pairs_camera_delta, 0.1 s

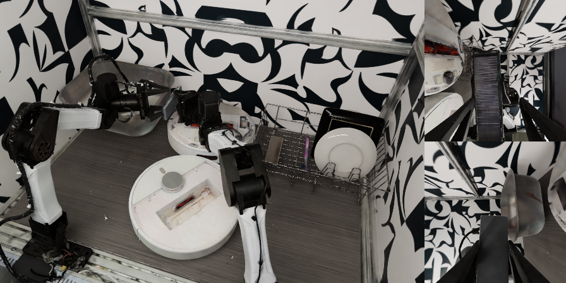R -115 -145 1065, -63 -50 59, 2 75 66, 44. L -151 -137 1036, 99 -10 12, 1 -73 -68, 72. Camera 892, 0 -72 -69

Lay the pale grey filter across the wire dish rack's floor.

R: position x=+42 y=-9 z=+2 rotation rx=+0.3 ry=+2.0 rz=-1.0 grip=-10 | L: position x=-32 y=-9 z=+7 rotation rx=+1.0 ry=-2.5 rz=+1.3 grip=+1
